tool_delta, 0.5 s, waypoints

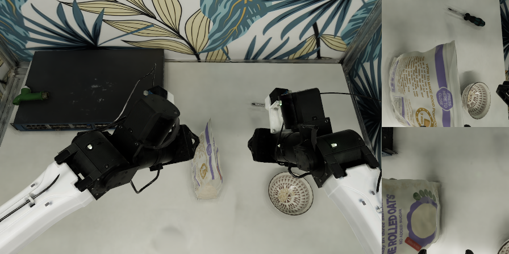R 149 607 282, -28 85 44, 96 28 6, 30. L -5 568 270, 52 72 46, 83 -56 -5, 30. Camera 818, 0 88 47, 100 0 0

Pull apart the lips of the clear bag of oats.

R517430500533483515501 L471516516506488489499
